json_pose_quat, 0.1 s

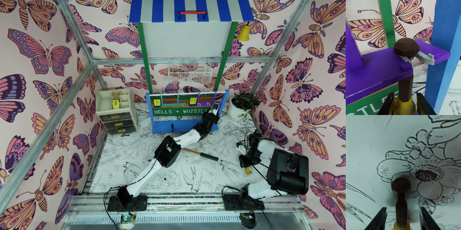R 196 -380 22, -9 -3 -100, 25 -97 1, 40. L 525 -216 165, 90 -43 -9, -43 -90 -6, 26. Camera -115 62 903, 63 0 -78, -1 -100 -1
{"right": {"position": [0.196, -0.380, 0.022], "rotation": [0.011, 0.991, 0.126, -0.046], "gripper": 0.040}, "left": {"position": [0.525, -0.216, 0.165], "rotation": [0.128, 0.716, -0.184, 0.661], "gripper": 0.026}}

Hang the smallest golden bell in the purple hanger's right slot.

{"right": {"position": [0.196, -0.380, 0.018], "rotation": [0.009, 0.991, 0.125, -0.055], "gripper": 0.027}, "left": {"position": [0.509, -0.210, 0.197], "rotation": [0.141, 0.702, -0.171, 0.677], "gripper": 0.027}}
